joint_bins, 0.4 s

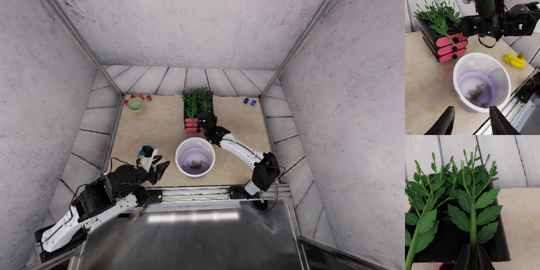R joints 40 100 77 -14 33 23, 439 -67 215, 88 1 -48, -1 -100 -3, 7. L joints -56 38 64 -58 -8 -21, 140 143 325, 60 -63 -50, -60 -76 24, 40. Camera 3 18 900, 40 -8 -91, -5 -100 6

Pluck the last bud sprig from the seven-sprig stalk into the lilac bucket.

128 129 129 126 128 128 0 128 128 128 128 128 128 120
